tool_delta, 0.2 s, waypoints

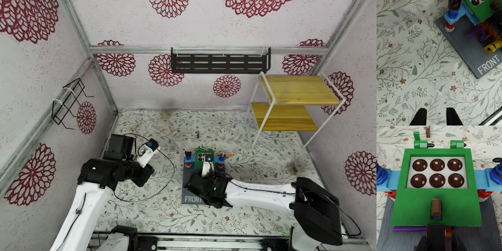R 73 730 337, 1 66 75, 100 2 -3, 25. L -152 604 296, 32 85 42, 78 1 -62, 19. Camera 833, -1 76 65, 100 1 0

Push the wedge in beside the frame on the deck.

R503498499501501501499 L500500500500500500499
